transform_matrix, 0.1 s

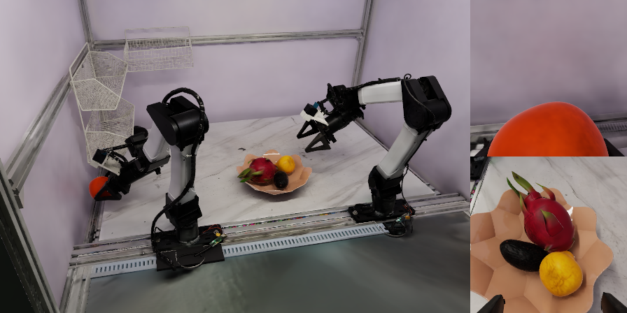R 221 -118 156, 7 81 -58, 99 0 11, 77. L 199 550 70, 9 87 -49, 99 -11 0, 74. Camera -787 325 742, 84 -17 -51, -20 -98 0
right matrix: -0.087 0.994 0.068 0.221 0.584 -0.004 0.811 -0.118 0.807 0.110 -0.581 0.156; gripper: 0.077
left matrix: 0.056 0.994 0.091 0.199 0.488 -0.107 0.866 0.550 0.871 -0.004 -0.491 0.070; gripper: 0.074

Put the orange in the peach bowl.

right matrix: 0.029 0.987 0.161 0.217 0.603 -0.146 0.784 -0.137 0.797 0.074 -0.600 0.149; gripper: 0.082
left matrix: 0.183 0.970 0.159 0.194 0.524 -0.233 0.819 0.512 0.832 -0.066 -0.551 0.067; gripper: 0.067
